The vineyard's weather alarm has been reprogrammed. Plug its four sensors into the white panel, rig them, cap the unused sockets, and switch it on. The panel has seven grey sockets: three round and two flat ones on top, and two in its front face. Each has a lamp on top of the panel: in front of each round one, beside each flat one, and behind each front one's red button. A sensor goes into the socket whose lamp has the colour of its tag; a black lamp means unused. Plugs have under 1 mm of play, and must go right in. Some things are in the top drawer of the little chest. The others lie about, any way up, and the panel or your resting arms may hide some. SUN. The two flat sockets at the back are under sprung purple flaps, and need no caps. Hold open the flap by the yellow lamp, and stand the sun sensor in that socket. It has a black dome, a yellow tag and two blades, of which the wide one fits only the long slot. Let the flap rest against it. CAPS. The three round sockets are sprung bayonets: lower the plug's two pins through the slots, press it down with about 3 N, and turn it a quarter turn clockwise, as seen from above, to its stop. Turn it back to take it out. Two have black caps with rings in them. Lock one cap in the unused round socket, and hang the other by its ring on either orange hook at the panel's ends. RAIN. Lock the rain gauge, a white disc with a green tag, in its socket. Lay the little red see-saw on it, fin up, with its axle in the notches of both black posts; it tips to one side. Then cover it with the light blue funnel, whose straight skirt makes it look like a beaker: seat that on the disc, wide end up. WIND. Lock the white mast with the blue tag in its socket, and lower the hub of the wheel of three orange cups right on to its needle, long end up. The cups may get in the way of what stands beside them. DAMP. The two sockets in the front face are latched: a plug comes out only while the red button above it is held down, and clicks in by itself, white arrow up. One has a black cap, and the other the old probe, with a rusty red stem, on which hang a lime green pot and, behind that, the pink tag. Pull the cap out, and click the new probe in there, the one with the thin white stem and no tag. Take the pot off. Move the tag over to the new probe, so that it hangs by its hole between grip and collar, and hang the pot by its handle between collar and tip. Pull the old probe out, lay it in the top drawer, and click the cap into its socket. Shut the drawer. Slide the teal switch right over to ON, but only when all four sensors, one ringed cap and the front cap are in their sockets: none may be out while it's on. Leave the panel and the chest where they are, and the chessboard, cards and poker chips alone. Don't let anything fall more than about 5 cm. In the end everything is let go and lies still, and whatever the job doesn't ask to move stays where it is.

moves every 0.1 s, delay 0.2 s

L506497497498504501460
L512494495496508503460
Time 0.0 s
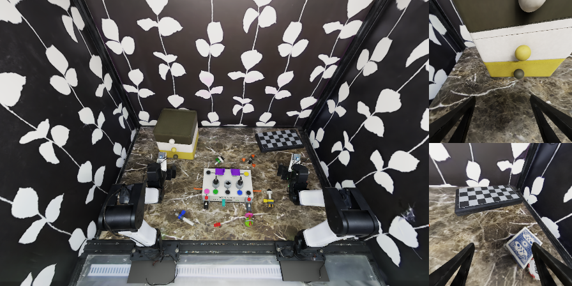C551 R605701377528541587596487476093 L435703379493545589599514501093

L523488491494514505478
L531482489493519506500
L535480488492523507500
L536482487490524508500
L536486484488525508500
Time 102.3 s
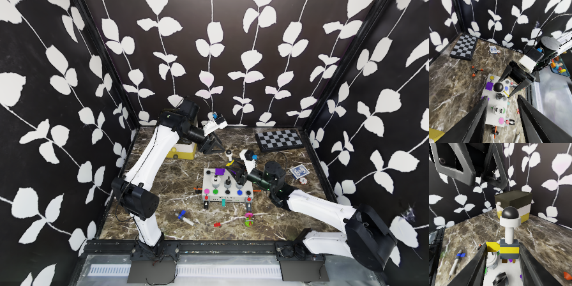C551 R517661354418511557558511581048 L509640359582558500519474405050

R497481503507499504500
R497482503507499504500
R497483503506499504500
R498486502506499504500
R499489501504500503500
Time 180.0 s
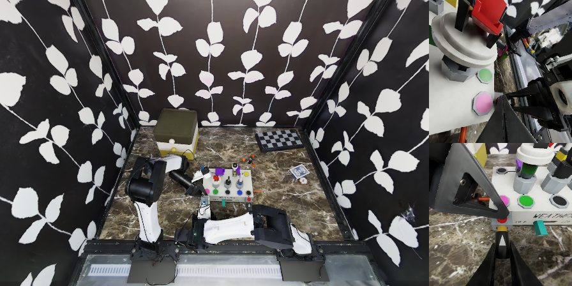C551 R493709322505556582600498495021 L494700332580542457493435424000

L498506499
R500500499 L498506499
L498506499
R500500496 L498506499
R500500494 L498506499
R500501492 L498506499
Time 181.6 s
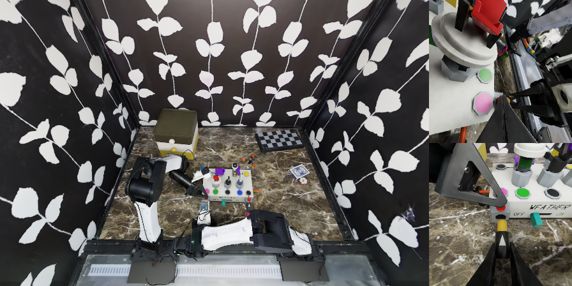C551 R493710317506556583600497495021 L494700332580542457493435424000

R498500499 L498506498
R498500499 L498506499
R498500499 L498506499
R498500499 L498506499
R498500499 L498506499
R498500499 L498506499
L498506499
L498506499
L498506499
L498506499
L498506499
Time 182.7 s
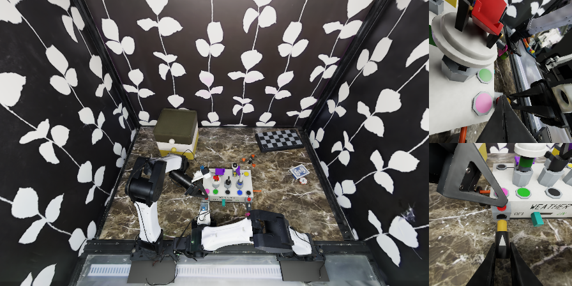C551 R492710317505556583600498495021 L494700332580542457493435424000

R510503495495499500490 L498496498
R519506489492499500490 L498486498
R532509483488499500490 L496477501503498504540
R536505479485499502490 L494467505505495505540
R534502479485500504490 L493463509509493505536
R529505481486500505490 L491461515512489507511
R526511482487501505490 L490455519513485507506
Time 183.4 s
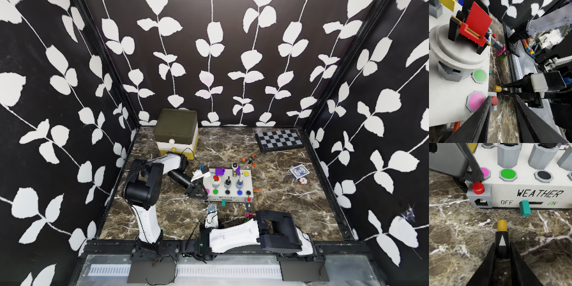C551 R502714312506565576600495496021 L493696331579545458496435424041

R520511486490501503490 L492457517512486506500
R511512491493501503490 L492454518512485506500
R504511496496501504490 L491453519511484506500
R503509498498500503490 L492458518510485505500
R503506500 L491453519512484505500
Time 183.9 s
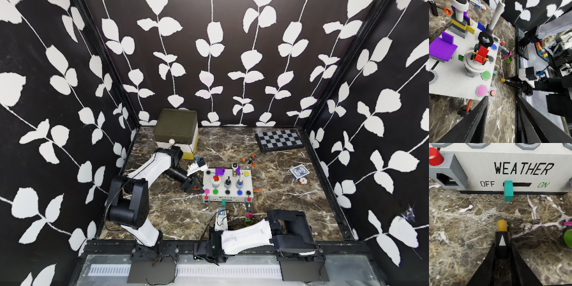C551 R510719307505574567600497496021 L489684335578558476514446417049

R503503500 L490451519513483506500
R504501500 L491456517512485504500
R506501500 L488454520513483505500
R507501500 L485455523514481506500
R507501500 L480456529515478507500
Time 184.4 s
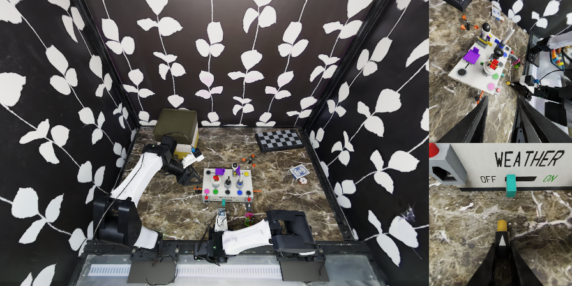C551 R509720306502575566600500496021 L485672341574567496534457417049

R506501500 L477456532516476508500
R503499500 L473463535515475507500
R503499500 L472468538514475507500
R502499500 L469476540513474507500
L468478542513474507500
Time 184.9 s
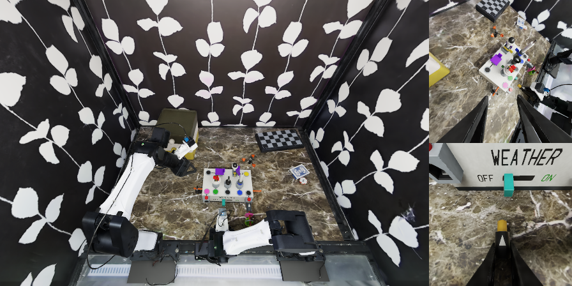C551 R511721306503575566600499496021 L477664350563575520559471425049

L476479534512480504500
L476481536512481504500
L475484540512481504500
L477485537511483503500
L475486540512481504500
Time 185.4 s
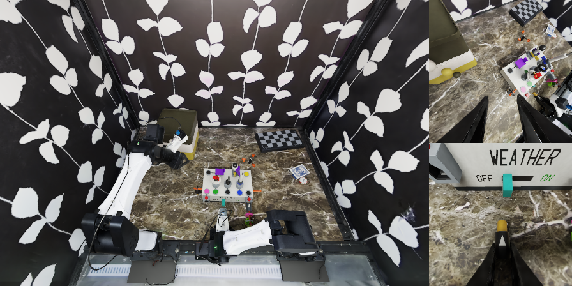C551 R511721306503575566600499496021 L467665361547580538580481443049

L473485542512480504500
L476484538512482503500
L474486539512481504500
L475483538512482504500
L475482538512482504500
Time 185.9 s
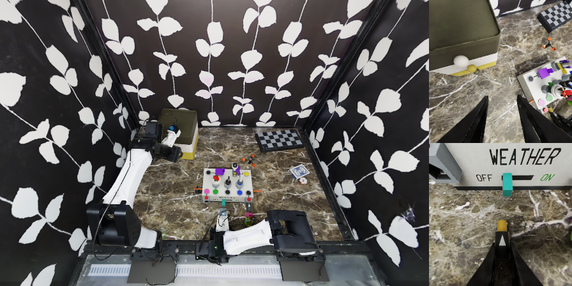C551 R511721306503575566600499496021 L458669372531582548591488461049

L481480531512487502500
L484477528512488502500
L486474526513490502500
L487475526512490501500
L488476525512491501500
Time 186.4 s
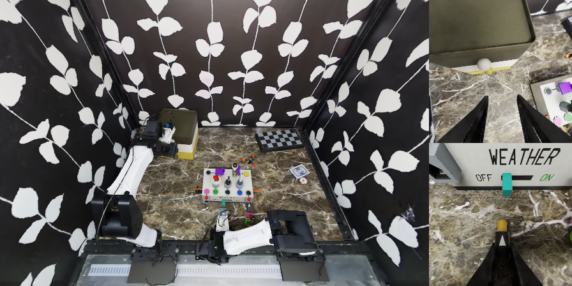C551 R511721306503575566600499496021 L451672379517583553597495477049

L489475523511492501500
L490474522512493501500
L491473521512494501500
L491474521511494500500
L491474520511494500500
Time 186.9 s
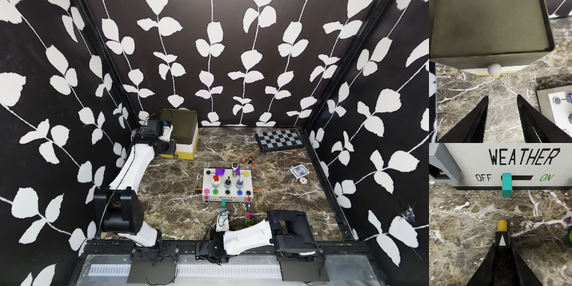C551 R511721306503575566600499496021 L447673383511583556599498485049

L493474518511495500500
L496474515511497500500
L498473514511498499500
L498473513510499499500
L499474513510499499500
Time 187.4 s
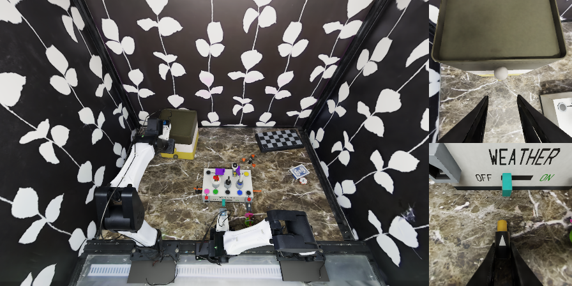C551 R511721306503575566600499496021 L445674385507582557599499489049

L499474513510499499500
L499477511509499499500
L499483507506499500500
L499489503504499500500
L500492500
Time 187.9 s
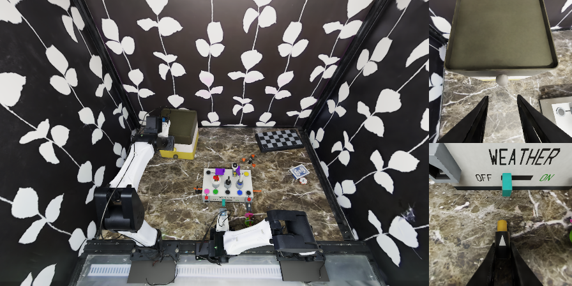C551 R511721306503575566600499496021 L445670388507579562599499490049

L500495499
L500496498
L500496498
L500497498
hold
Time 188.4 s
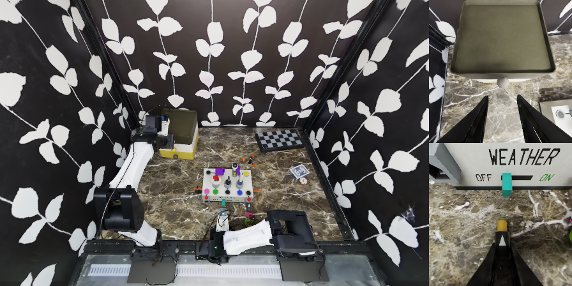C551 R511721306503575566600499496021 L445668389506577563600499491049

hold
L501502499
L501502499
L501502499
L501502499
L501502499
L500502499
L500502500
L500502499
L501502500
R500500501500500500518 L500502500
R500500500500500500518 L500502500
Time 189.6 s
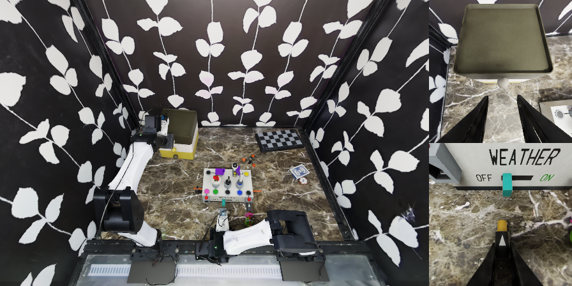C551 R511721306503575566600499496021 L445667389506576564600500491049

R500500500500500500513 L500502500
L500502500
L500502500
L500502500
R503495496500501499500
R505490492
R506490492
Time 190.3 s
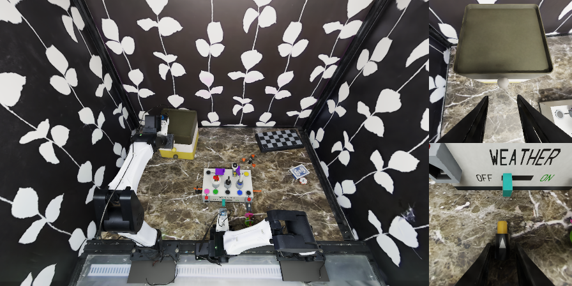C551 R511720306503575566600499497038 L445667389506576564600500491049

R504490489
R503492489
R502493490
R503494491
R504495491
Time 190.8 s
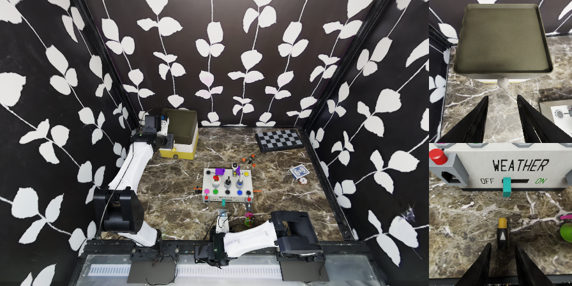C551 R510716304503575566600499497038 L445667389506576564600500491049

R503494491500501499500
R503494490
R504496492
R504498495
R504499496
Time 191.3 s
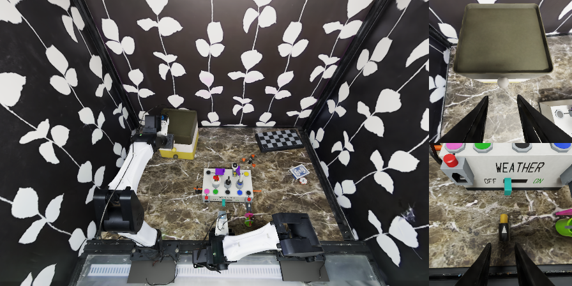C551 R510714301503575566600499497038 L445667389506576564600500491049

R504500497
R503500497
R503500497
R503500497
R502500498
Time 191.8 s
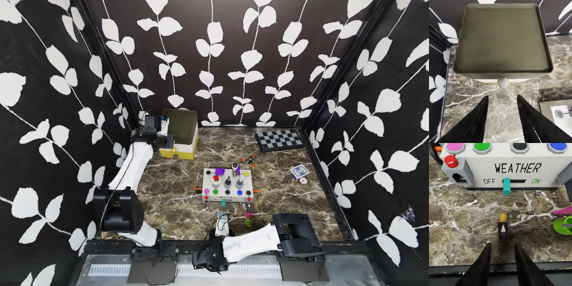C551 R510713301503575566600499496038 L445667389506576564600500491049

hold
hold
hold
hold
L501504504501501500500
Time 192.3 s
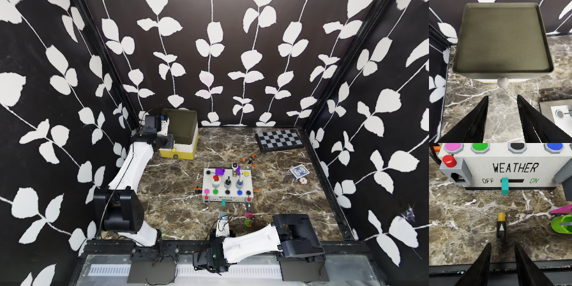C551 R511713300504574567600498496038 L445667389506577564600500491049

L503507509502501500500
L504514514
L504518517
L504516516
L504512514
L504508513503500500500
L503506511503500500500
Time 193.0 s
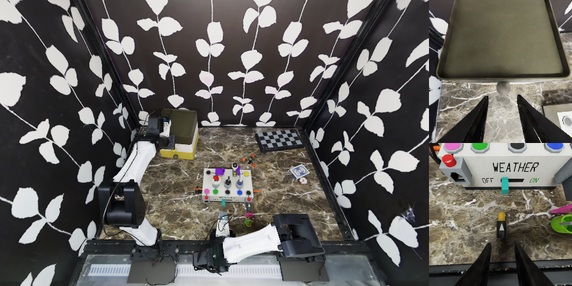C551 R511713300504575566600498496038 L445674392506578563600500491049

L503507510
L502506509
L502507507
L502507506501500499500
L503507505
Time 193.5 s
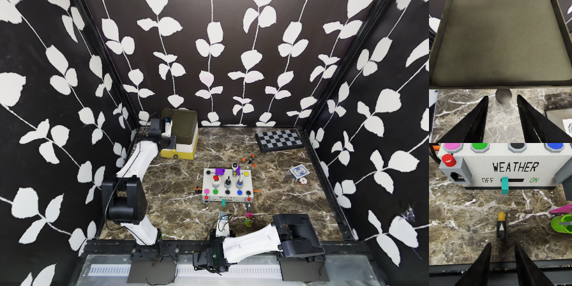C551 R511713300504575566600498496038 L446677395506577563600500490049

L503504505
L502501504
L502500503
L502499503
L502499503
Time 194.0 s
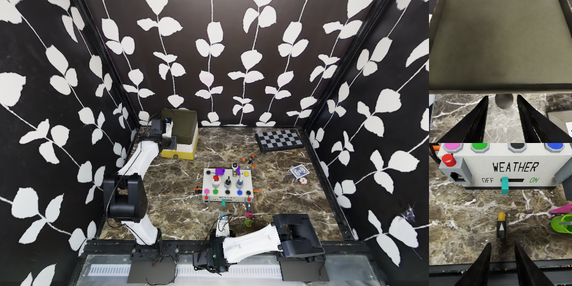C551 R511713300504575566600498496038 L446679396506578563600499491049

L502500502
L502500502501500500471
L502500501501500500471
L501500501500500500484
L500500501500500501492
L500500501500500501491
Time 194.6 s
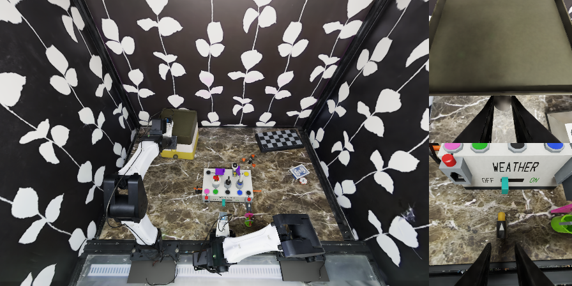C551 R511713300504575566600498496038 L446679397507577564600499490029

L500500501500500501491
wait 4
L498500492
L496500484
L495500470
L494501456
L493502447
L492502446496500500490
L492502447496501500490
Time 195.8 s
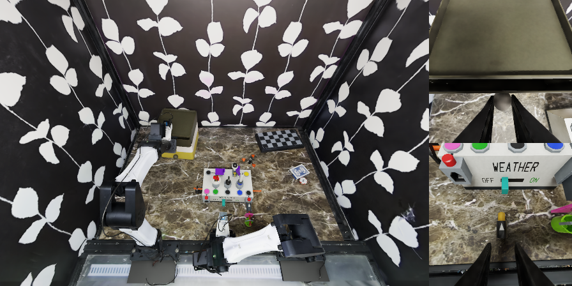C551 R511713300504575566600498496038 L446679390507575566600499491029

L493503447496501500490
L495502458496502500490
L495503461496502500490
L495503464496502500490
L495503462496502500490
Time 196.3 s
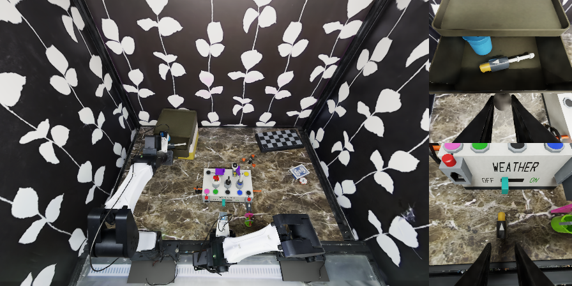C551 R511713300504575566600498496038 L445679375506575566600499492029

L496503468496502500490
L496502472496501500490
L496502474496501500490
L496501474497501500490
L496501474497501500490
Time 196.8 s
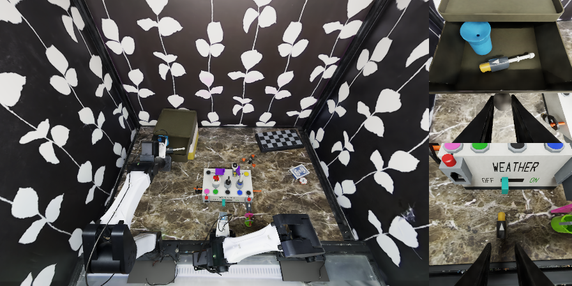C551 R511713300504575566600498496038 L444679368506575565600499492029

L496501476
L496501477
L496500478
L496500480
L496500483
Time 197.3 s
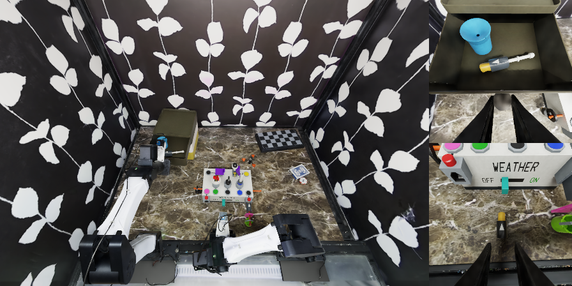C551 R511713300504575566600498496038 L444679363506576565600499492029

L497500486
L497500488
L497500488
L497500488
L498500489
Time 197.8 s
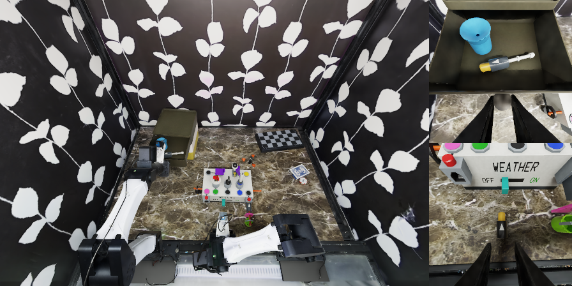C551 R511713300504575566600498496038 L443679361506576565600499491029

L499500493
L500500497
hold
hold
hold
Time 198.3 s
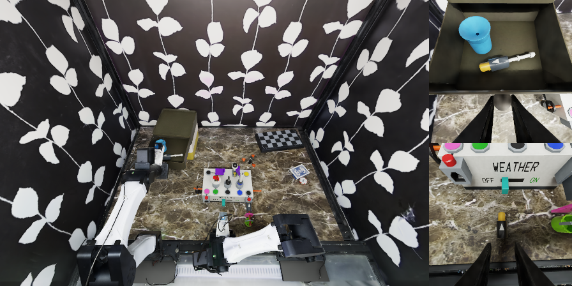C551 R511713300504575566600498496038 L442679358506577563600499491029

R508493505498500500514 L500500501501500500520
R515486509496500500514 L500500501501500500520
R526479513493500499507 L499495497501500500514
R532476516492500498500 L500491494
R534480515491500495500 L500488492
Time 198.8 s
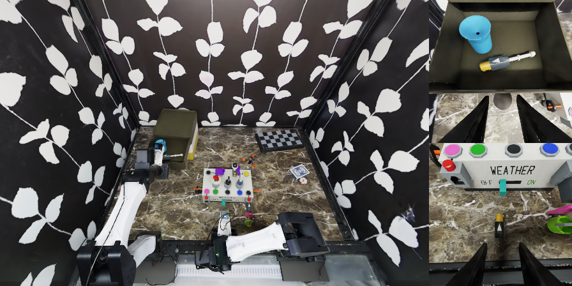C551 R513710301503576565600500496051 L442679358506577563600500491048

R538484511491499494500 L501477493501498499493
R542487509490498493500 L501467496501495499493
R543489507490497493500 L502461499502493498500
R544489505490496494500 L502456503502488497507
R544491503490496495500 L503457504500484496507
